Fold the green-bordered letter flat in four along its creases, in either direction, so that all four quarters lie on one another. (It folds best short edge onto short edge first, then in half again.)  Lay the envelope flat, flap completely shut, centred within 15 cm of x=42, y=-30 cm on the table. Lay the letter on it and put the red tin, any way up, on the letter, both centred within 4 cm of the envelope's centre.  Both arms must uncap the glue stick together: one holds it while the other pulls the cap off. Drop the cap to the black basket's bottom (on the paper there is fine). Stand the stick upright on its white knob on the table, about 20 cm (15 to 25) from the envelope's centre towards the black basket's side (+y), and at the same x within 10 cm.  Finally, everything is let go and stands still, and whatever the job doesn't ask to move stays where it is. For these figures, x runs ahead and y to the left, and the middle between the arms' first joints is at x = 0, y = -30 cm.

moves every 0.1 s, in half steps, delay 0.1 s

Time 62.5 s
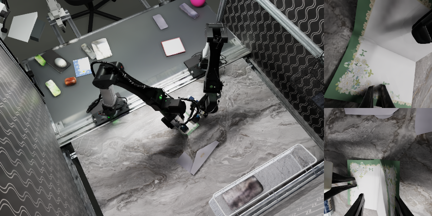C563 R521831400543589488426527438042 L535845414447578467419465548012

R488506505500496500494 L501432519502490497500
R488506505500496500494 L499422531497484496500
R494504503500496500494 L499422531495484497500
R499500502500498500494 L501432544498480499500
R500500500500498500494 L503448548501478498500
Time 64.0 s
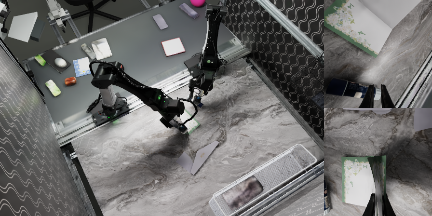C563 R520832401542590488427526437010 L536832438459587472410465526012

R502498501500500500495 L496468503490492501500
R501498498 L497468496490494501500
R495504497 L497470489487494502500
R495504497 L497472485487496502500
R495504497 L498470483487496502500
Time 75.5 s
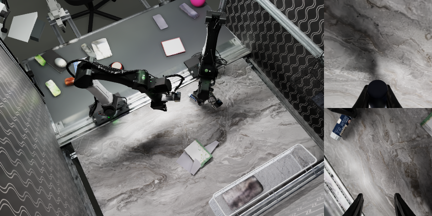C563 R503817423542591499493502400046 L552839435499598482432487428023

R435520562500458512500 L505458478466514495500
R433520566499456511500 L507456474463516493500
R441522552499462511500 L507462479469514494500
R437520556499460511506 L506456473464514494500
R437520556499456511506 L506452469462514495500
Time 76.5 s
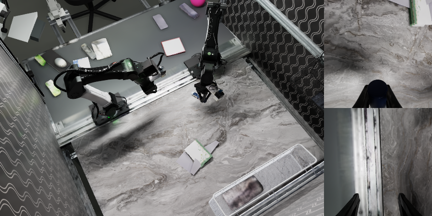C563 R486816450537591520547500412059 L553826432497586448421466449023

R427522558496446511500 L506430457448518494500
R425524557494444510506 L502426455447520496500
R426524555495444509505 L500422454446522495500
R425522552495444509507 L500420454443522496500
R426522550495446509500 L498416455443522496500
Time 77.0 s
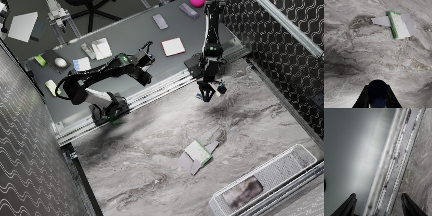C563 R475816463528591530575499434068 L556819428494572431417458463023

R424522549493446508506 L498412455441522495500
R423524551493446508500 L499408453439524494500
R426524550493446508506 L498406455438524493500
R429522550493446508500 L498402455438524493500
R430516552495446504500 L496396459435524493500
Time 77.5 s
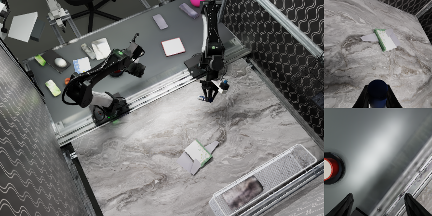C563 R462817475515592536593499463077 L558812424489556418414453480023

R429510557498444503500 L496392459433524492500
R428506558502444501500 L496390461431524491500
R428506558503446502500 L494386462431526489500
R428508551502448501500 L495390463432524490500
R433510545501454503500 L494396469436522487500
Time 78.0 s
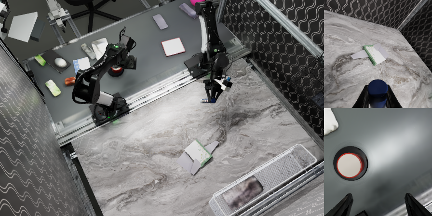C563 R448819486502593537600499497078 L560804418481535408414449499023

R443508537502460501500 L493400476441520487500
R453512526501468503500 L492404482445518488500
R461514520501474503500 L494412485450516488500
R469516515501478503500 L494422490454514488500
R471516511501480503500 L495428493458512488500
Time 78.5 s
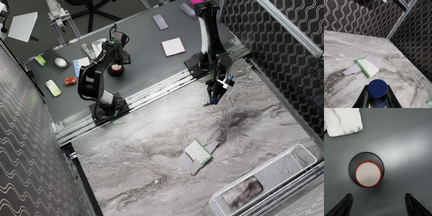C563 R439821492495593536598499517078 L560798414474519405414451514023

R473516508501482503500 L494432494461510487500
R473520503498482503500 L495432497463508488500
R474524501497484505500 L497436498465506489500
R473526499495484504500 L498440499466506490500
R477524496495486504500 L498444499468506491500
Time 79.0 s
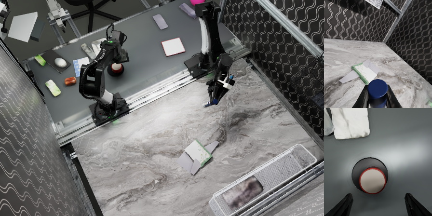C563 R436822495493592538597498525078 L560796412471511405414453521023

R479522493495488504500 L497446501471506491500
R485522489495490504500 L496446503473504492500
R486522488493492505500 L495446504475504491500
R487522486493492505500 L497450505477502492500
R487522486493494505500 L498454503479502493500
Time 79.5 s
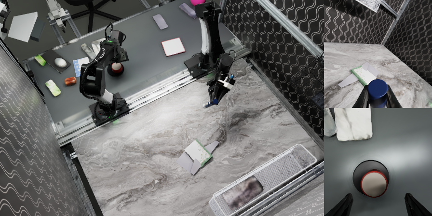C563 R435822496492592539596497528078 L560794412469507405414454524023

R487520486494494503500 L498460503481502494500
R491514488496496503500 L499470502485500494500
R494508494 L499482502491500495500
L500492500
hold
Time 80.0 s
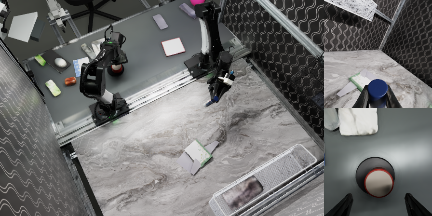C563 R433825494489593536595500530078 L560789412469500405413459529023

hold
L501504498
L501504498
L501504498
L501504498
L501504498
L500504500
L500504500
L500504500
R500516504
R500534509
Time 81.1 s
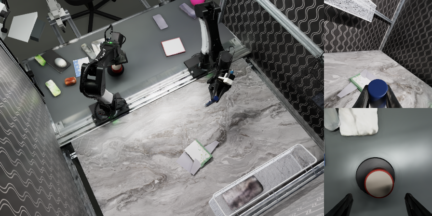C563 R433825494489593536595500531078 L560788412469499405413460529023

R499548511
R500548512
R501536514
R503526515
R504522514
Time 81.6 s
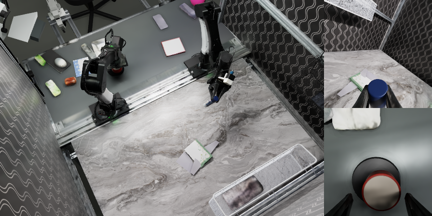C563 R432833494488593535595500532078 L560789412469500405413460529023

R504522509
R503522506
R504516505
R504516505
R503518504
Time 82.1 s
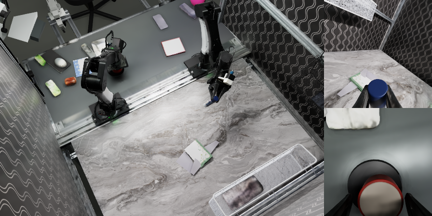C563 R432837495488592536595499532078 L560789412469500405413460529023

R503516504
R503512502
R503506504
R503506502497504501494
R503506499497504501494
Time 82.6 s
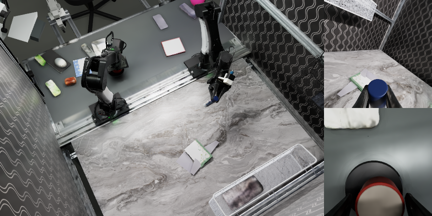C563 R432838495488592537595499532077 L560789412469500405413460529023

R503506499497504501488
R502504501497504501488
R502502501497502501488
R502500501498502499488
R502498501501500498488
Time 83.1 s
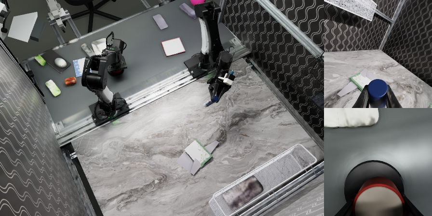C563 R432839495488593535595500531060 L560789412469500405413460529023

R502496501501500498488
R502496501501500498494
R502498501501500498494
R502496501501500498494
R502496501501500498504
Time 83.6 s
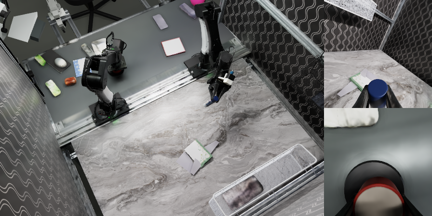C563 R432839495488593535595500531059 L560789412469500405413460529023

R502498501
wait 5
R502482501
R502466501
R520448493501506503500
R539438487502514501500
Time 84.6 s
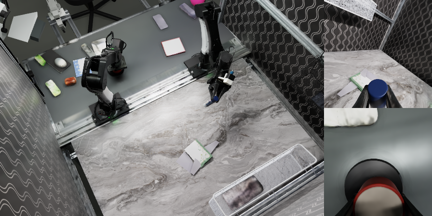C563 R433837495490593535595499530059 L560789412469500405413460529023

R557442472499520502500
R564452460496522503500
R543470464495514504500
R542476462495514504500
R543476460497514505500
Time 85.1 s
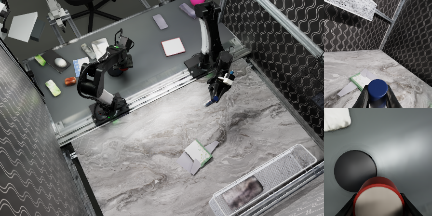C563 R445828491496593538599498514059 L560789412469500405413460529023

R555472455500520504500
R557470456503520504500
R549474457503518504500
R546478455502518505500
R543480455502518505500
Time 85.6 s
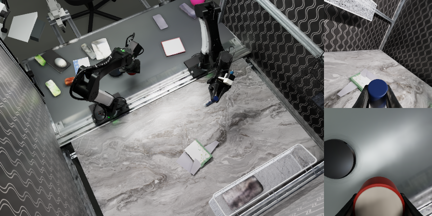C563 R458825481504593536600498495059 L560789412469500405413460529023

R543480455504518505500
R542482457504518505500
R541482456504518505500
R541482456504516505500
R541482456507516504500
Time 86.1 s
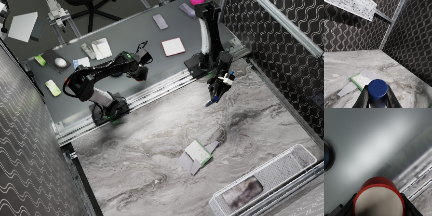C563 R469823470511594534597498475059 L560789412469500405413460529023

R541484456507518504500
R541486456507518504500
R541486456505518503500
R542488453505518503500
R543492451507518504500
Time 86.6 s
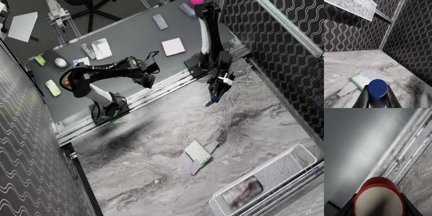C563 R479821458518593531590497457059 L560789412469500405413460529023

R543494448507520504500
R545494447507520504500
R548492447508520502500
R550492443508520502500
R551494441508520502500
